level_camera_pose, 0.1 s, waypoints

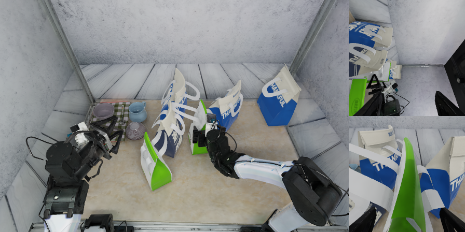R 132 677 529, -12 26 96, 99 0 13, 91. L -190 487 383, 47 0 88, 0 -100 0, 71. Camera 870, -1 75 66, 100 1 0
R533669382488526596599500513091 L453622346547500588500400500071

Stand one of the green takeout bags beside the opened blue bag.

R532669384487525596599500514091 L453622346547500588500400500070
